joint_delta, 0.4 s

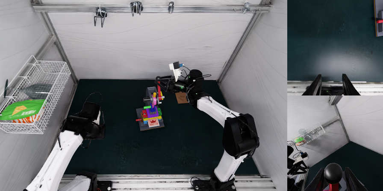R joints 16 104 78 25 -54 25, 442 -31 322, 33 94 0, 85 -30 -43, 36. L joints -12 60 60 -70 -4 -12, 215 272 180, 34 0 -94, 1 -100 0, 40. Camera -121 56 877, 64 -1 -77, -1 -100 1

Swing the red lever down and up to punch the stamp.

R504433453484509333499 L500500500500500500501
